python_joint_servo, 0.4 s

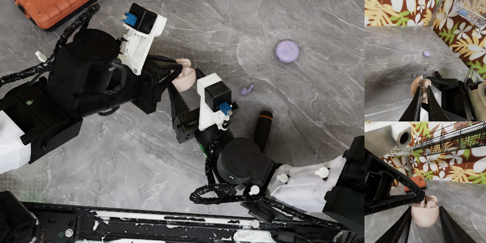R joints 64 101 24 77 34 7, 254 15 164, 87 50 1, 50 -86 -15, 49. L joints -41 69 42 -3 11 -20, 265 35 194, 51 -70 -50, -59 -71 39, 13. Camera -6 5 803, 29 2 -96, 6 -100 0
right.servo_j([1.109, 1.759, 0.426, 1.346, 0.598, 0.131])
right.gripper.move(0.049)
left.servo_j([-0.713, 1.198, 0.726, -0.055, 0.191, -0.349])
left.gripper.move(0.013)

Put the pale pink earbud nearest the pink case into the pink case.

right.servo_j([1.111, 1.761, 0.426, 1.350, 0.607, 0.128])
right.gripper.move(0.006)
left.servo_j([-0.711, 1.216, 0.724, -0.062, 0.215, -0.350])
left.gripper.move(0.009)
